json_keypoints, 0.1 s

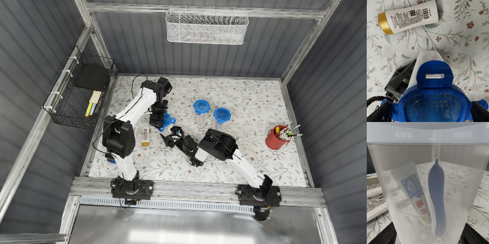R 309 165 42, 67 74 -2, 74 -67 0, 71. L 316 188 157, 2 -1 -100, 100 -6 2, 96. Camera -190 39 1001, 50 3 -86, 5 -100 -1
{"right": {"points": [228.5, 76.1, 44.5, 274.7, 195.8, 41.4, 342.5, 135.1, 41.8]}, "left": {"points": [313.0, 189.1, 276.8, 373.4, 184.5, 158.1, 258.0, 191.8, 155.4]}}

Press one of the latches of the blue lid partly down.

{"right": {"points": [228.4, 76.1, 44.1, 289.3, 182.5, 40.7, 326.8, 149.1, 41.0]}, "left": {"points": [320.3, 185.9, 244.9, 378.0, 181.7, 124.9, 262.3, 190.1, 125.0]}}
